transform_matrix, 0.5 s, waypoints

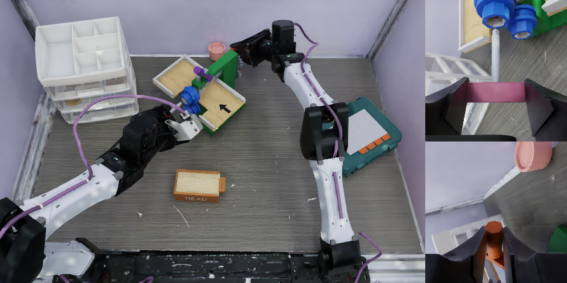R 658 -82 144, 72 55 -42, -29 -30 -91, 18. L 362 124 191, 85 -37 -37, -51 -48 -71, 64. Camera -153 4 980, 49 -1 -87, -1 -100 0
right matrix: 0.626 -0.293 0.722 0.658 -0.778 -0.304 0.550 -0.082 0.058 -0.906 -0.418 0.144; gripper: 0.018
left matrix: -0.085 -0.513 0.854 0.362 -0.796 -0.480 -0.368 0.124 0.599 -0.711 -0.368 0.191; gripper: 0.064

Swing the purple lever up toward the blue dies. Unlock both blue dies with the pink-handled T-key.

right matrix: 0.629 -0.301 0.716 0.632 -0.775 -0.305 0.553 -0.106 0.051 -0.904 -0.425 0.170; gripper: 0.005
left gripper: 0.051
